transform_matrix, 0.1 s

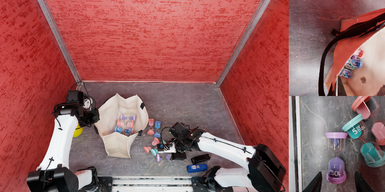R 142 -106 65, -4 32 -95, 100 5 -2, 54. L 278 294 206, 41 -24 -88, 20 -92 34, 2. Camera -120 58 888, 63 -2 -77, 0 -100 2
right matrix: -0.045 0.998 -0.035 0.142 0.946 0.054 0.319 -0.106 0.321 -0.019 -0.947 0.065; gripper: 0.054
left matrix: 0.892 0.198 0.406 0.278 0.314 -0.918 -0.242 0.294 0.325 0.343 -0.881 0.206; gripper: 0.002

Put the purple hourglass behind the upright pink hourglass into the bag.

right matrix: -0.040 0.999 -0.027 0.141 0.945 0.046 0.324 -0.101 0.325 -0.012 -0.946 0.052; gripper: 0.055
left matrix: 0.892 0.197 0.406 0.278 0.313 -0.919 -0.240 0.294 0.326 0.341 -0.882 0.206; gripper: 0.000
